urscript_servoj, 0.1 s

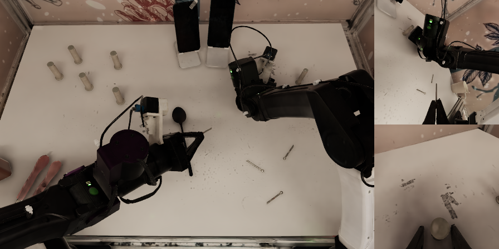R joints 25 129 71 14 43 34, 507 -188 22, 76 -39 -52, -46 -89 -1, 35. L joints -50 68 26 25 3 -57, 235 12 185, 57 -76 -31, -26 -53 81, 2. Camera 9 30 700, 44 1 -90, 1 -100 -1
servoj([0.4415, 2.2599, 1.2415, 0.2514, 0.7444, 0.5936]) # right
rq_move(160) # right
servoj([-0.8719, 1.1801, 0.4473, 0.4375, 0.0481, -0.9963]) # left
rq_move(250) # left

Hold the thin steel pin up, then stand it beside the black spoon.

servoj([0.4415, 2.2599, 1.2422, 0.2514, 0.7436, 0.5927]) # right
rq_move(170) # right
rq_move(255) # left
